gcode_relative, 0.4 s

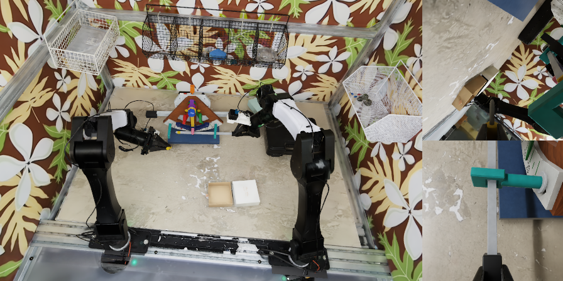R 423 -80 110, -1 62 -78, 100 8 4, 15. L 340 195 92, -2 -92 -39, 56 -33 76, 11. Camera -158 2 876, 57 2 -82, 8 -100 3

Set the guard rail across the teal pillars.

T1 G91 G1 X-0.1 Y2.0 Z-0.4 A0.0 B0.0 C0.0 S0.0
T2 G91 G1 X0.0 Y0.0 Z0.0 A0.0 B0.0 C0.0 S0.0
